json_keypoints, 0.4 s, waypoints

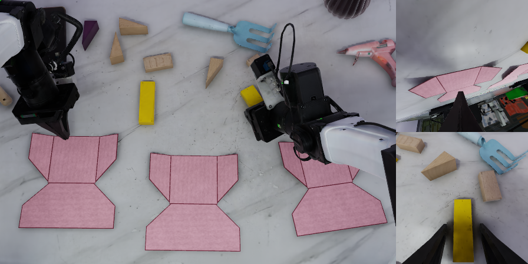R 395 -147 15, 54 31 -78, 49 -87 -1, 55. L 328 230 48, -39 -24 -89, -1 -96 26, 0. Camera -3 -1 850, 38 -2 -92, -1 -100 2
{"right": {"points": [329.6, -184.5, 109.0, 376.3, -114.5, 15.6, 413.1, -180.2, 15.1]}, "left": {"points": [374.9, 259.2, 154.4, 327.9, 220.9, 50.4, 328.1, 240.1, 45.1]}}

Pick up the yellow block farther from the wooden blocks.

{"right": {"points": [329.6, -184.5, 108.2, 376.9, -116.1, 14.6, 412.0, -178.7, 14.1]}, "left": {"points": [375.0, 259.0, 154.4, 327.9, 220.8, 50.4, 328.1, 240.1, 45.2]}}
